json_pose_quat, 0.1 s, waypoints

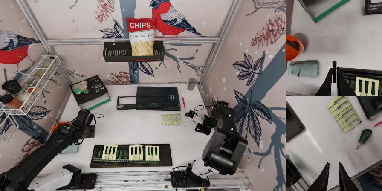R 249 -385 112, 19 28 -94, 82 -57 0, 20. L 238 262 126, 47 12 -87, 5 -99 -11, 9. Camera -131 -52 874, 65 -1 -76, -2 -100 0
{"right": {"position": [0.249, -0.385, 0.112], "rotation": [0.081, -0.873, -0.456, -0.151], "gripper": 0.020}, "left": {"position": [0.238, 0.262, 0.126], "rotation": [0.062, -0.968, -0.010, -0.243], "gripper": 0.009}}

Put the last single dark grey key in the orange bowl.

{"right": {"position": [0.249, -0.386, 0.113], "rotation": [0.082, -0.871, -0.458, -0.155]}, "left": {"position": [0.242, 0.292, 0.126], "rotation": [0.076, -0.959, -0.058, -0.266], "gripper": 0.003}}
